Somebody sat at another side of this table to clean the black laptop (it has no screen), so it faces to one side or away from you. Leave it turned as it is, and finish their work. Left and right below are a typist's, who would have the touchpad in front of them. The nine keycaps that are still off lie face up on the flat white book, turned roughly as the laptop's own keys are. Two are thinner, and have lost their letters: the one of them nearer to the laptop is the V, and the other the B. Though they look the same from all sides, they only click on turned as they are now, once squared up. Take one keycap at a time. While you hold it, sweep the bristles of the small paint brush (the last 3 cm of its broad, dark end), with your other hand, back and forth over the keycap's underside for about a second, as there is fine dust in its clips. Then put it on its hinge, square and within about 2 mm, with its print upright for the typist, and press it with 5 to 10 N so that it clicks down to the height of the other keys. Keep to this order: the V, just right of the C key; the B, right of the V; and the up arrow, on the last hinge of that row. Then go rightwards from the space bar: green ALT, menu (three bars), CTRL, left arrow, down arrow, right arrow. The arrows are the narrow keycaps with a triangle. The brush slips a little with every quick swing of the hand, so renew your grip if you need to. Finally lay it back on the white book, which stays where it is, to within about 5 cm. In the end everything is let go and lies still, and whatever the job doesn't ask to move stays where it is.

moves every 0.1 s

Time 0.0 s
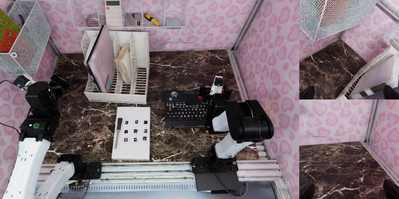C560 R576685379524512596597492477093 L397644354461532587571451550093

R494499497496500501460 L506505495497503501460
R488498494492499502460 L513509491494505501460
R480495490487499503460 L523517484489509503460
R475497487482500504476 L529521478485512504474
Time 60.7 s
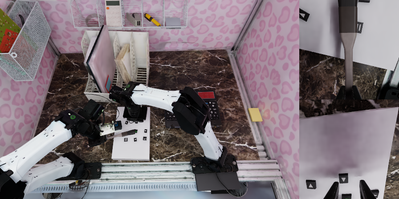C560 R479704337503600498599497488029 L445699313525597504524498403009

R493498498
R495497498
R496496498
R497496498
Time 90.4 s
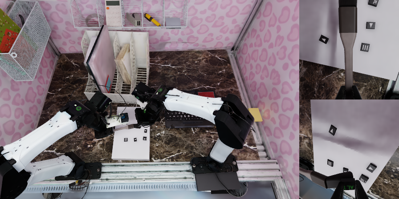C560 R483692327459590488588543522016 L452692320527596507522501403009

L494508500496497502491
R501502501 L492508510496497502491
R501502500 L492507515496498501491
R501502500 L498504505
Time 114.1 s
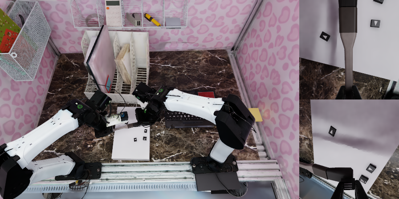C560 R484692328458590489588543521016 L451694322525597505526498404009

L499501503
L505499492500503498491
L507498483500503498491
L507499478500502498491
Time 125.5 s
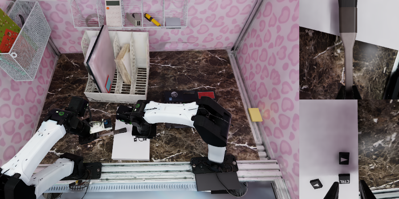C560 R490703318502600500600498493029 L435699316528596505524498403009

R494500493
R497499493
R499498494
R500497494
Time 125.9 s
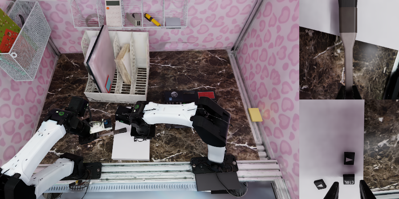C560 R488703317501600500600499493029 L435699316528596505524498403009

R500497494
R501497493
R501497494
R502497496
R502497499
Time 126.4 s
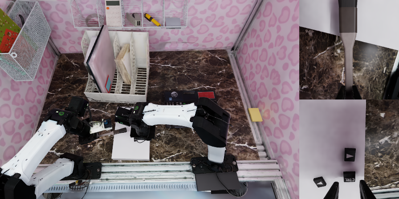C560 R488704316501600499600499493029 L435699316528596505524498403009

R502497499
R501497500
R501497500
R501496500
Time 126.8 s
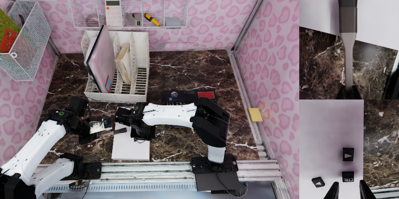C560 R488704316502600499600498493029 L435699316528596505524498403009

R500496500
R500497500
hold
hold
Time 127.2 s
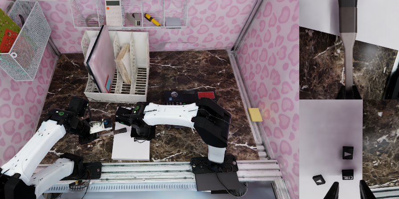C560 R489703316501600499600499493029 L435699316528596505524498403009

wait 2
R499504500
R499507500
R499510501
R497510501
R496511502
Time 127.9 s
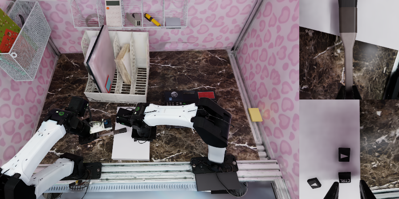C560 R489705315502600499600498493029 L435699316528596505524498403009

R495511502
R495512502
R495510502
R496509501
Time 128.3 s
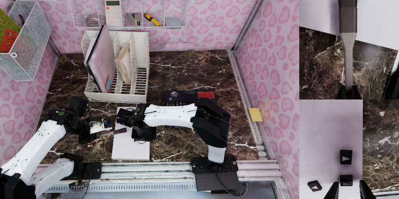C560 R489706315500600499600499493029 L435699316528596505524498403009

R497508501
R498508501
R498508501
R498508501
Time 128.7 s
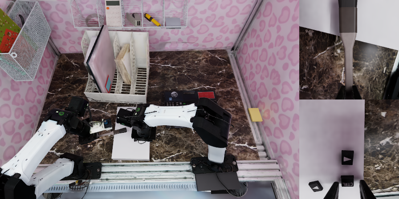C560 R489706316500600499600500493029 L435699316528596505524498403009

R498508500
R499506500
R500504500
R500503500
R500503500
R500503500
R500503500
R500503500
R500503500
R500503500
R501503500
R501503500
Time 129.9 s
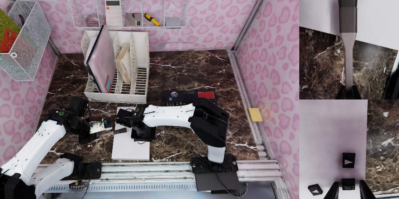C560 R488707316500600499600500493029 L435699316528596505524498403009

R501503500500500499481
R501503500500500499481
R501503499500500499489
R500503499500500499494
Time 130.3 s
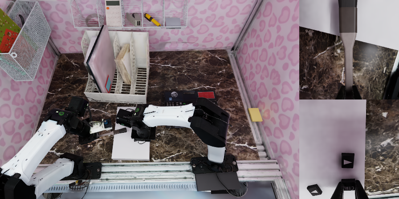C560 R489707316501600499600499493016 L435699316528596505524498403009

R500502499500500499494
R500502499500500499494
R500487499500500499504
R500472500
R499470500
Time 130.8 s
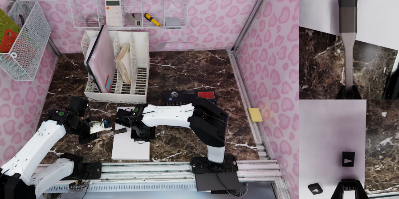C560 R488705316502600499600498493016 L435699316528596505524498403009

R499463501500496507500
R501462501499492512500
R500458504499489517500
R498456508499487520500
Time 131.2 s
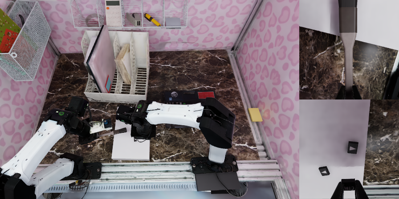C560 R488699316494600497600506499016 L435699316528596505524498403009

R495460514499486522500
R493465517499485522500
R491470518500484522500 L515500503
R489473519500484522500 L529500507
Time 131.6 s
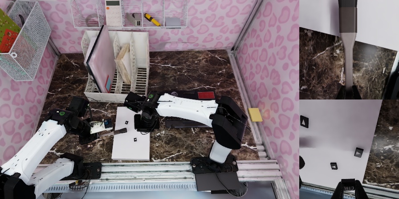C560 R487694322479597493597522508016 L437699315527596503522497403009

R489475514501486520500 L532499509
R489477512502488518500 L531496516502495499491
R490478509502490516500 L528494519504493498491
R491478509502491515500 L527494518504494498491
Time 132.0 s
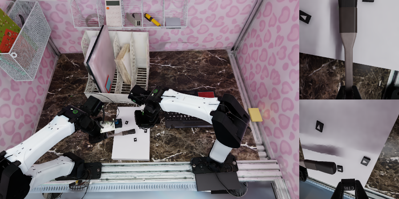C560 R485693325469594488593533516016 L446700316526597500521494402009

R492479508503493513500 L524495516504495498491
R494480507503494511500 L519495514504496499491
R495484504503496509500 L513491512504496499491
R496487503503497508500 L508487510504497499491
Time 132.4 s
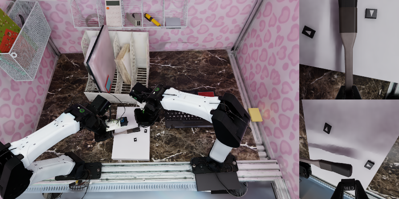C560 R484693327464592487591538519016 L450700318526597502523495403009

R498490503503498507500 L504485509504498498491
R498490503503498507500 L503486506503499499491
R497489504503499507500 L501487503
R496489505503499507500 L501486503
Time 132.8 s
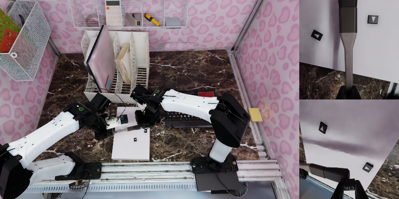C560 R485695326464592487590538520016 L451697319526596503524497403009

R496488505503499507500 L501487503
R496486505503499506500 L501489503
R496485505502499506500 L501492503
R497484505502499506500 L502493503
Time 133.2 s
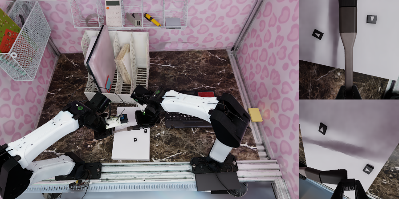C560 R484696326463592487590539520016 L451696319526597503524496403009

R497485505502499506500 L502493504
R497485505503499505500 L502493504
R497485504503499505500 L502493503
R497486502503499504500 L502495502
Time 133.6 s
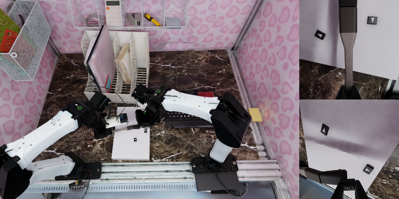C560 R484695327461591487589540521016 L451694320526596504524497403009

R497488502502499504500 L502497502
R497493501 L502499501
R497496501
R498498501
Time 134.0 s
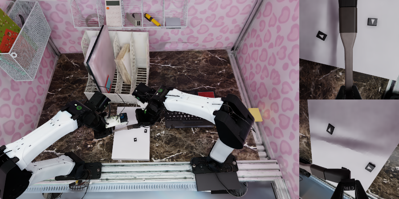C560 R484693327459591488588542522016 L451694320527596504524498403009

R498498501
hold
hold
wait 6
L497499506
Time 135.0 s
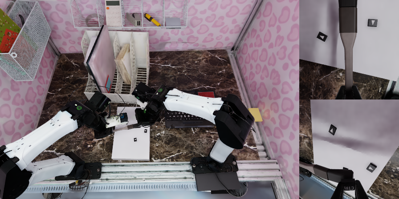C560 R484692327459590488588543522016 L451694320527596505524498403009

L494499511
L497499504
L500500493
L504502483
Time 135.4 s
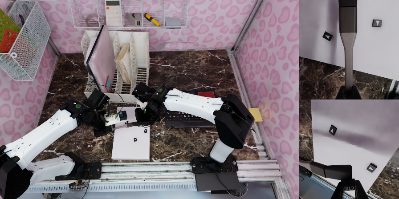C560 R483692327459590488588543522016 L451693321527596507524500403009

L504502479
L498504488497499501491
L493506500496498501491
L492507509496499501491
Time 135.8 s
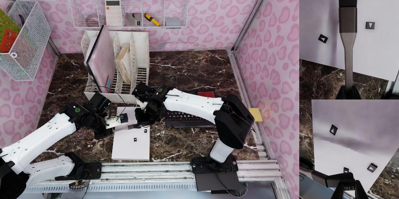C560 R483692327458590488587543522016 L452692320527596508525501403009

L492506513496500501491
L499503503497502500491
L504500492498503499491
L506500482498502499491
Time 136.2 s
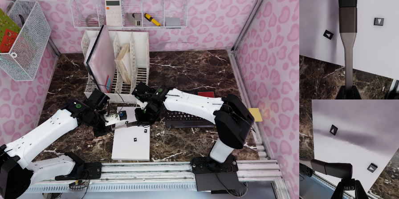C560 R483692327458590488587543522016 L451693322526596507525500403009

L506501478
L500503488
L494507499496499501491
L491507508496499501491
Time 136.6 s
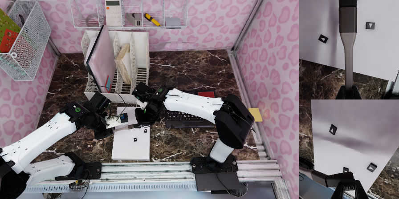C560 R483692327459590488587543522016 L452692320527596507525500403009

L492506513496500501491
L498504503497501500491
L504501492498503499491
L506501482498503499491
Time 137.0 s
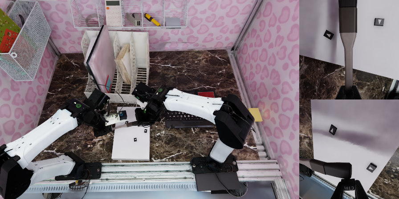C560 R483692327459590488588543522016 L451693322526596507525500403009

L506501477
R510499506500502497500 L494508480
R520498512501503495500 L482515484496498501491
R531499520501504492500 L475517489496499501491
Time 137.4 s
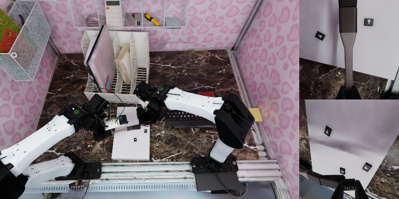C560 R487693329461591489589541519016 L450693318528596508525501403009

R537499525502504491500 L474516492497500500491
R539498527503503490500 L475516493497502500491
R528497518503501492500 L483514491496504500491
R528499517503500492500 L488512491496505500491
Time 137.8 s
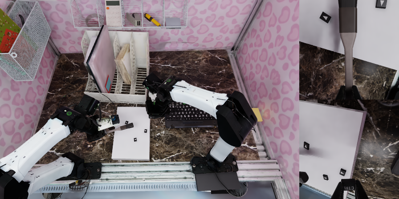C560 R497693338468595493594532513016 L443696319527596510528502404009

R531502519502500491500 L491510491495505500491
R536504524502501490500 L490510491495504500491
R529503520501501491500 L491509490495503500491
R528507518501500490500 L494510488494503500491
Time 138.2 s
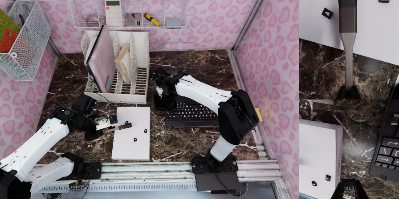C560 R506692345474597497596526510016 L441697320528596510526502404009

R530511519500501489500 L497509487494503500491
R535514523500502488500 L498508487494502500491
R529512519499501490500 L498508487494502500491
R529512518500501490500 L498508487494502500491
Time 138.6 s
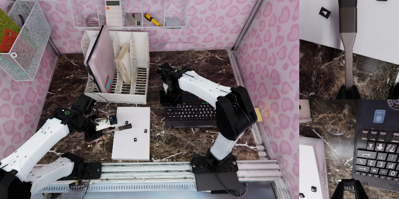C560 R515695352483598499598517506016 L441697319528596508525501403009

R530514519500501489500 L498507489495501500491
R534516523500502488500 L498504493497500500491
R528514519499501490500 L499502497
R524515516499500491500
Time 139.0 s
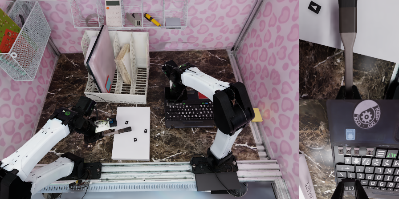C560 R523698359491600501600509502016 L440699317528596505524498403009

R520515512499500491500
R519517512499500492500
R517516512500500493500
R513511510500500495500
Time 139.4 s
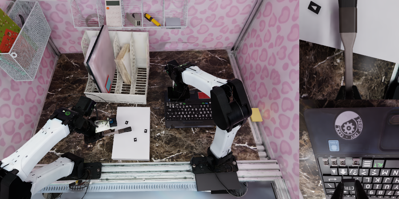C560 R528702362497600501600503501016 L440699317528596505524498403009

R509512506500499495500
R506513504499499495500
R506515503499500495500
R506516502499500496500
